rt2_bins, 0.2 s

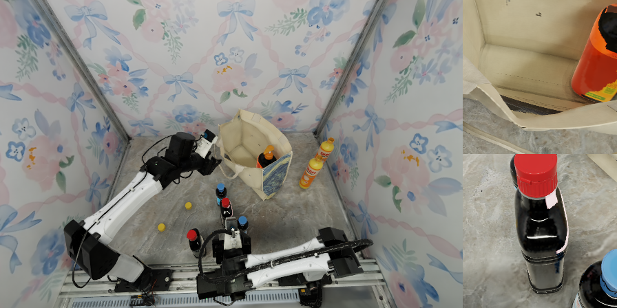R 107 -28 204, 83 9 -55, 7 -100 -5, 74. L 368 27 296, 57 -58 -58, -70 -72 4, 56. Camera -90 -32 918, 61 -1 -80, -3 -100 -1

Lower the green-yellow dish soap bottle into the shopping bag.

0 116 147 126 128 134 138 52 123 149 127 130 130 141 101
